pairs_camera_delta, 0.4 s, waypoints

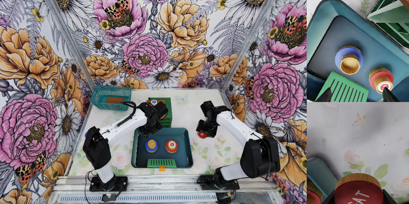R 306 195 836, -3 60 80, 90 36 -24, 57. L -12 179 789, 3 56 83, 82 -49 30, 67. Camera 886, -2 -64 -77

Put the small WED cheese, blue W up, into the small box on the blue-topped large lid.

R: position x=-127 y=+30 z=-41 rotation rx=+0.8 ry=+0.3 rz=+4.6 grip=-11 | L: position x=-11 y=-110 z=-13 rotation rx=+15.5 ry=+10.0 rz=+18.4 grip=+1
